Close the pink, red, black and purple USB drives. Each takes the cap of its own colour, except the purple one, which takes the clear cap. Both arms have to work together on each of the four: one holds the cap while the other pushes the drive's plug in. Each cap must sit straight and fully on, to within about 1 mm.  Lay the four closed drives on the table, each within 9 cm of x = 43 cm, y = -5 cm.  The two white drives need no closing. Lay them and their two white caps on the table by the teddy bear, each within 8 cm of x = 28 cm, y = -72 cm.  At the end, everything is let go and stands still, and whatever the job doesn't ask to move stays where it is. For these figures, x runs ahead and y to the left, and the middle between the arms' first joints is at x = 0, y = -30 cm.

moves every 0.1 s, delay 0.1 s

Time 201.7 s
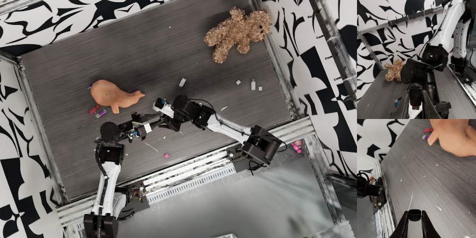C588 R479815256418551475513560579017 L484770258592511538534527410017

R508425509527482545500 L500503499
R513427504530482544500 L500503499
R518430498533482541500 L500503499
R522434494535483539500 L500503499
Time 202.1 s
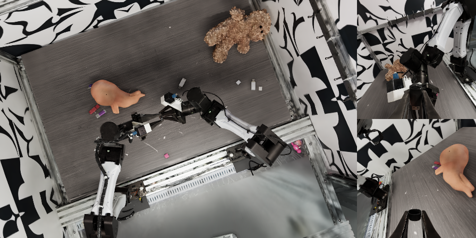C588 R482802263407524473486545588017 L484771257592511538534527410017

R518440488534484534500 L500502499
R512447484532486530500
R506458484524489522500
R505469487517492515500
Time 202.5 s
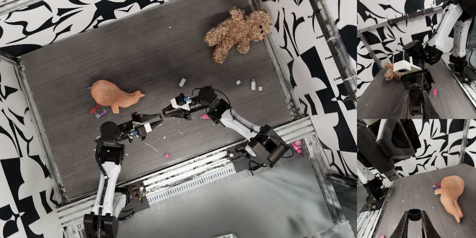C588 R486790263405506468469516594017 L484771257592511538534526410017

R505477489511494510500
R505481490509495508500
R504482491507495507500
R504483491507496507500
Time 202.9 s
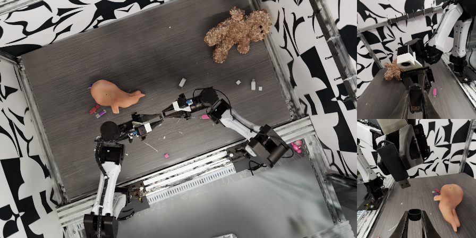C588 R486788262406503466466509594017 L484771257592512538534526410017

R504484492506496506500
R504484492506496506500
R504484492506496506500
R504485492506496505500
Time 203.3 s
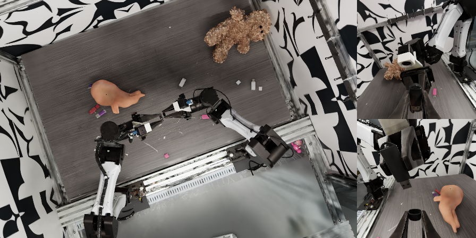C588 R486787262406502466466507594017 L484771257592512538534526410017

R504485492506496505500
R504485492506496505500
R504485492505496505500
R504485492505496505500
R504485492505496505500
R504485492505496505500
R504485492505496505500
R504485493505496505500
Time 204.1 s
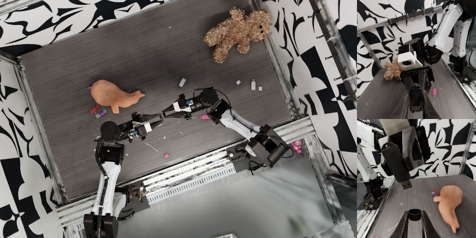C588 R486787262406502465465506594017 L484771257592512538534526410017

R503486494505497505500
R502490496504498504500
R501493497502498503500
R501494498502499502500
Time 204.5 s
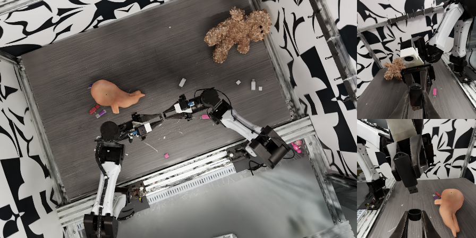C588 R487785261407500463463503593017 L484771257592512538534526410017

R501495498
R501496498
R501496499
R500497499 L503502501
R500499500500500500500 L506505503499501499500
L508507506
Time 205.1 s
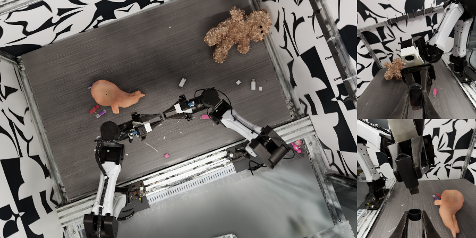C588 R487785261407500463463503593017 L484771258592512538534526410017

L510509507
L508510507
L505511506
L503511504
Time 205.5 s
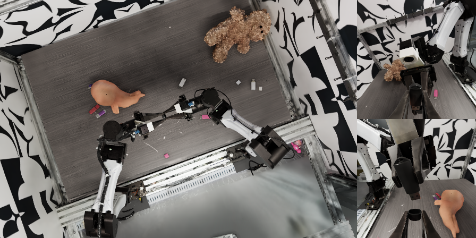C588 R487785261407500463463503593017 L486772259592511538534527410017

L502513503
L502517502496500499500
L502519502496501499500
L502519503496500499500
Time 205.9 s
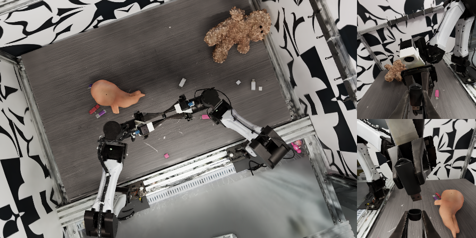C588 R487785261407500463463503593017 L486772259592510538534528410017

L502516503496501500500
L502513502496501500500
L502511501497501500500
L502510501497501500500
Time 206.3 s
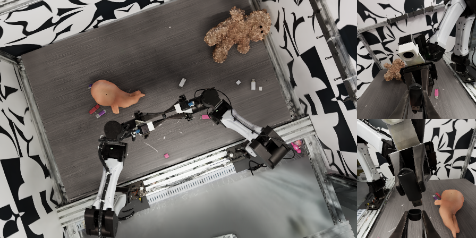C588 R487785261407500463463503593017 L486774259592510538534527410017

L502510501497501500500
L502510501497501500500
L502510501497501500500
L502510501497501500500
L502509501497501500500
L502507500
L501505499
L501505499
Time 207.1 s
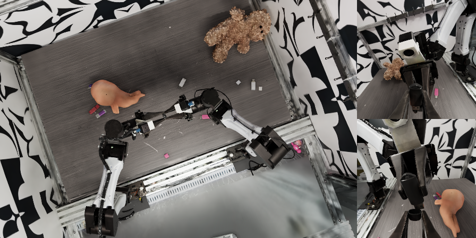C588 R487785261407500463463503593017 L486776260592511538534527410017

L501505499
L501504499
L501504498
L501504498
L501504498
L501504498
L501504498
L501504499
L501504499
L501504499
L501504499
L501504499
L501504499
L502504498
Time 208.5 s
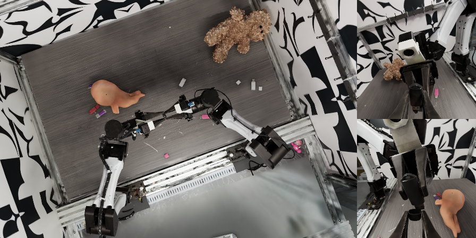C588 R487785260407500462462503593017 L486776260592510538534527410017

L503504498
L504505498
L504505498498501500500
L504506497497502500500
L504506497497502500500
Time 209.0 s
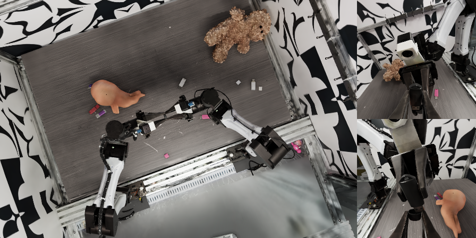C588 R487785260408500461461503592017 L487776259592510537533528410017

L503506498496502500500
L503506498496502500500
L501506499496501500500
L501506499497501500500
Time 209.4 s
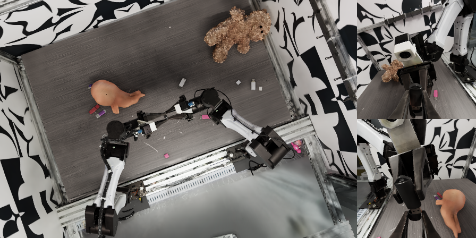C588 R487785260408500462462503592017 L488776259593510536532528410017

L501506499497501500500
L501506499497501500500
L501506499496501500500
L501506499496501500500
